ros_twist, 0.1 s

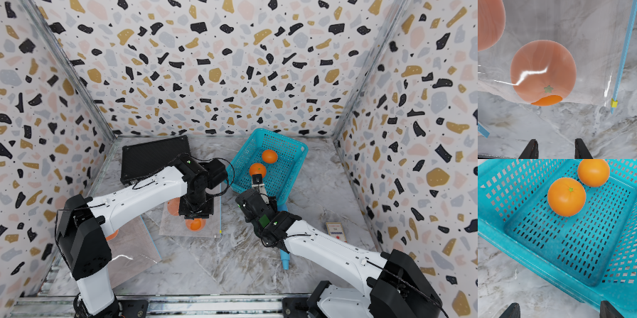R 304 -141 135, 77 -4 -63, 5 -99 12, 58. L 253 62 124, 1 6 -100, 5 -100 -6, 25. Camera -57 -55 792, 64 -2 -77, -1 -100 2

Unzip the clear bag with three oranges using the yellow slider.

right_twist: {linear: {x: -0.131, y: 0.048, z: -0.055}, angular: {x: -0.03, y: -0.14, z: 0.04}}
right_gripper: {position: 0.050}
left_twist: {linear: {x: -0.012, y: -0.036, z: -0.013}, angular: {x: 0.01, y: 0.05, z: -0.09}}
left_gripper: {position: 0.026}
